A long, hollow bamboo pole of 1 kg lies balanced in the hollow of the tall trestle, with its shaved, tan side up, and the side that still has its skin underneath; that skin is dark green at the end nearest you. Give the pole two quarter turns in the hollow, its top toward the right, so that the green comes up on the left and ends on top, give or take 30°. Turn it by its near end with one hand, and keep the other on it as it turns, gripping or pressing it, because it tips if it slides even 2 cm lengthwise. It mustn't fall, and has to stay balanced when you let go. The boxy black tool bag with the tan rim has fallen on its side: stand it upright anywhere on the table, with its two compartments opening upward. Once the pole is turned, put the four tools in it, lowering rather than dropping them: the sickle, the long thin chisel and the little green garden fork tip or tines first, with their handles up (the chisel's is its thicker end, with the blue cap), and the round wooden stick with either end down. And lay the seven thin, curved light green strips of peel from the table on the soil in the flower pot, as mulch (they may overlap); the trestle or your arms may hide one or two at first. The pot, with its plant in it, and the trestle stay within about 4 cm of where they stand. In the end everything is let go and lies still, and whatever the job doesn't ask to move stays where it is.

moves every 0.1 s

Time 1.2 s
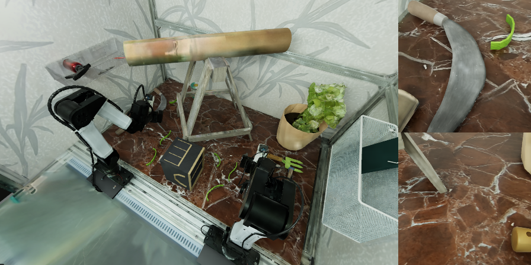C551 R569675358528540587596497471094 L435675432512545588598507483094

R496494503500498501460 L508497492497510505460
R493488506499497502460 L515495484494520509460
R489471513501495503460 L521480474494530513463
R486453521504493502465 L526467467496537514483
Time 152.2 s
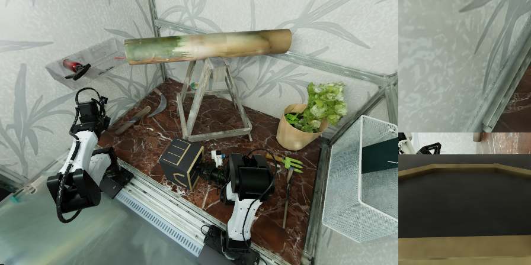C551 R493670342410509542508600497004 L374657400457553573584554510022

R500503499
R500503499
R500503499
R500503499
R500503499
R500502499
R500502499
R500502499
R500502499
R500502499
R500502499
R500502499
R501503495494499498496
R502503492488499496496
R504497491488499495496
R505494492488499496496
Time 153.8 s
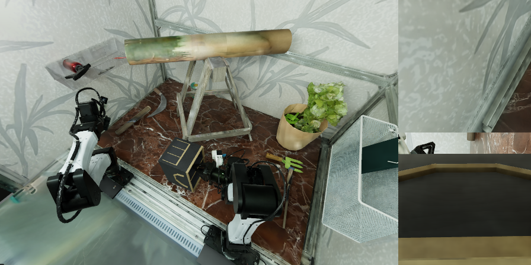C551 R494668340410514542513599495004 L374657400457553573584554510022

R505491494489499497496
R505488495490500497496
R506486496491500497497
R507484497491500497497
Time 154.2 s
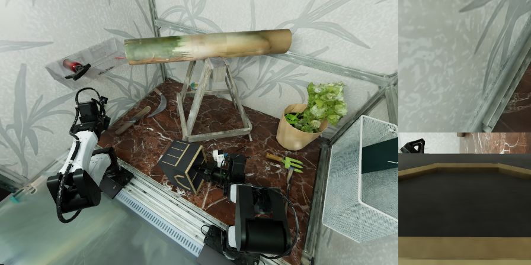C551 R495666337412523540521597490004 L374657400457553573584554510022

R508481499492500497497
R508479500493501497497
R508477500494501497497
R508476500495501496497
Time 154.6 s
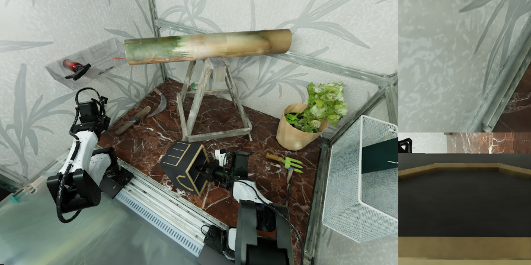C551 R498664336414532539528595484004 L374657400457553573584554510022

R509474501495501496497
R510473501496501495497
R511472500496501495497
R512472500497501494497
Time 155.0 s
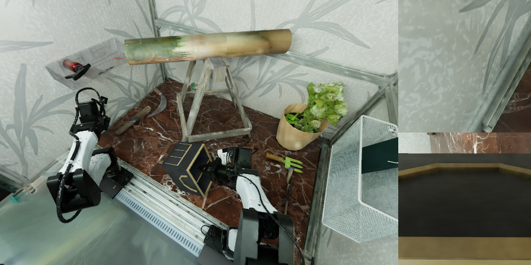C551 R501661334417543536537590477004 L374657400457553573584554510022

R514471499497500493497
R515470499497500492497
R517470498497500491497
R518469497497500490497
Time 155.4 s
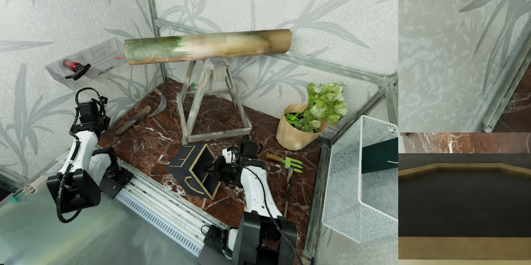C551 R507659331425558532550581470004 L374657400457553573584554510022

R522469496496500488497
R525468496495499487497
R533468496494499484497
R538466496494499482497
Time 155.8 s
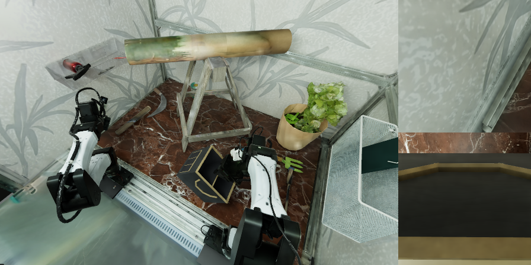C551 R517657327437574523565566462004 L374657400457553573584554510022

R544468498494500480497
R548470499494501479497
R552475501494502478497
R555478502494502477497
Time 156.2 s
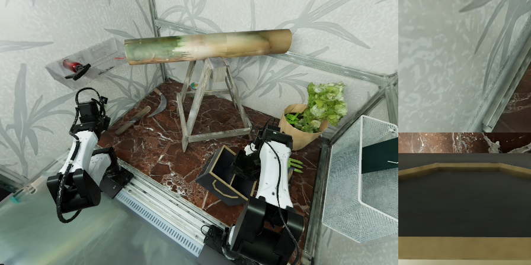C551 R533653326458590513580543458004 L374657400457553573584554510022

R555482505495503478497
R555485507496504478497
R551489509497505479497
R548492511499506480497
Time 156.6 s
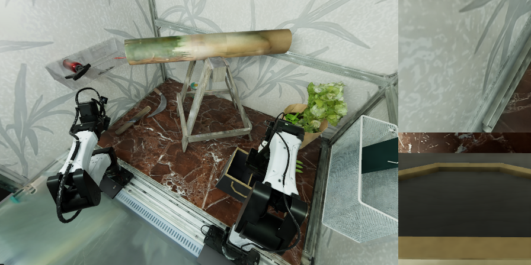C551 R551653325482598502588517456004 L374657400457553573584554510022

R542496514501506481497
R540500517503507482497
R533505521505506485497
R527510523507507487497
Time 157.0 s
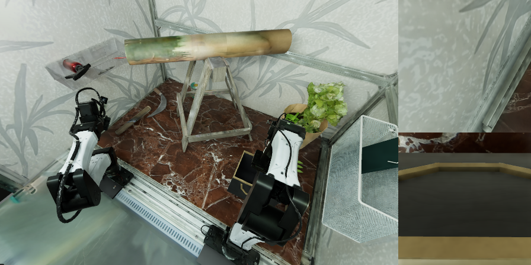C551 R560657326495600496590503456004 L374657400457553573584554510022

R516512517506506492497
R508511512505506496497
R506502512506506497497
R507495514507506497497
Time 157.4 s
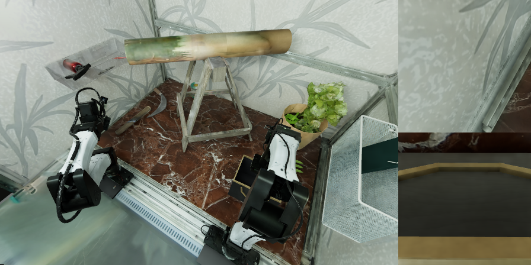C551 R561663325496600494590501456004 L374657400457553573584554510022

R508491516508506496497
R508490516508506496497
R507490515508506496497
R507490514507506497497
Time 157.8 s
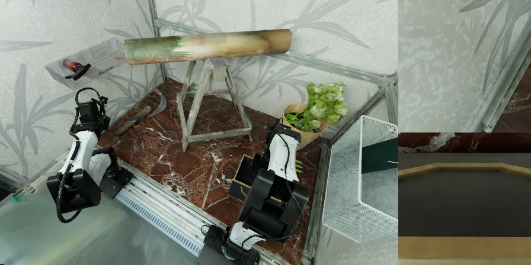C551 R561663326497600495590501455004 L374657400457553573584554510022

R506490513507506497497
R505490511506505497497
R504491509505504498497
R503493506504502498497
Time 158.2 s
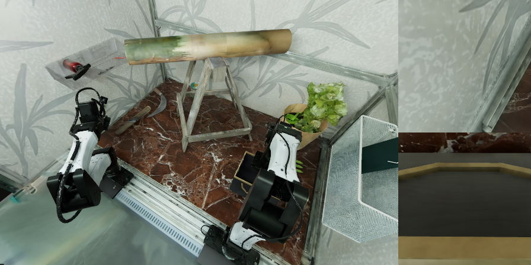C551 R563662328499600499588501452004 L374657400457553573584554510022

R501495503
R500497501
R500497500
R500497500
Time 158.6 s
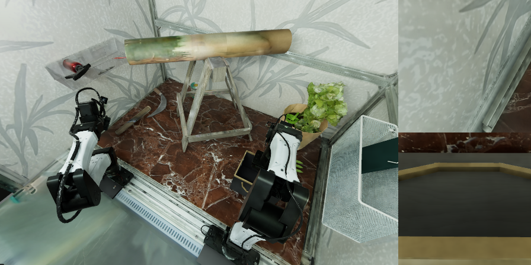C551 R563662329499600500587501451004 L374657400457553573584554510022

R500498500
hold
hold
hold
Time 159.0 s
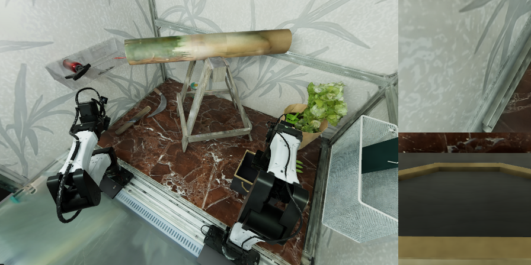C551 R563661329500600501587501451004 L374657400457553573584554510022

hold
R501506502
R502511504501500499497
R502516503
R500519501
R498519497498500502497
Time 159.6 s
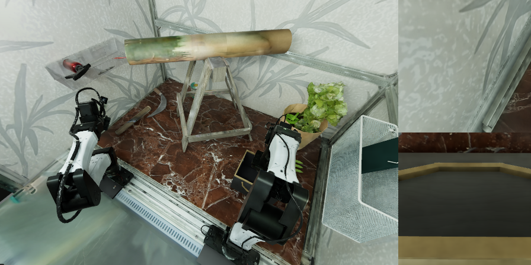C551 R564663330501600503587501451004 L374657400457553573584554510022

R497517495497500502497
R498513496497500502497
R498511497
R498510497
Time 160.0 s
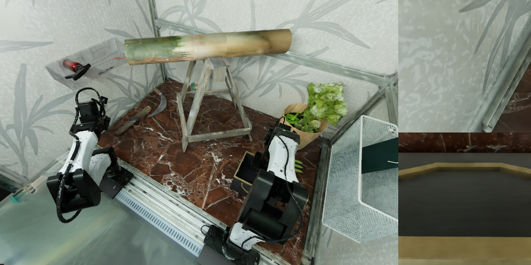C551 R564665330501600503587501451004 L374657400457553573584554510022

R498510497
R498510497
R498510497
R498509497
R498508497
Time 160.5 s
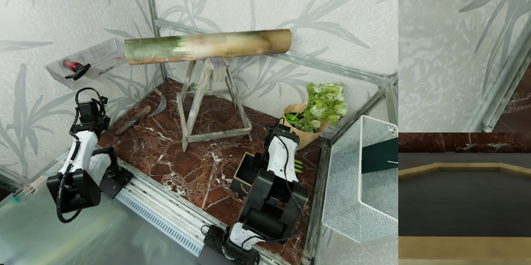C551 R563666329500600502587501451004 L374657400457553573584554510022

R499505498
R499503499
hold
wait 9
R500501499500500500537
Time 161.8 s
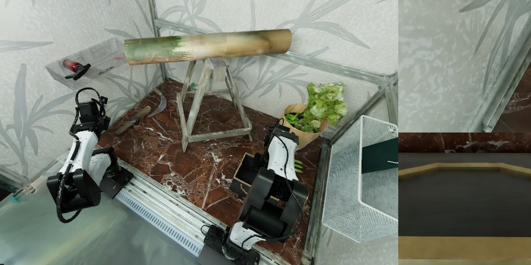C551 R563667329500600501587501451009 L374657400457553573584554510022

R499501499500500500537
R499501499500500500524
hold
hold
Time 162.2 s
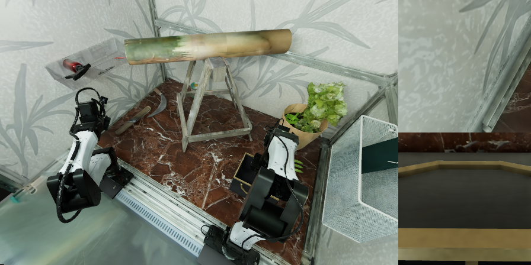C551 R563667329500600500587501451039 L374657400457553573584554510022

hold
hold
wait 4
R499490498499500501500
R497482495497500502500
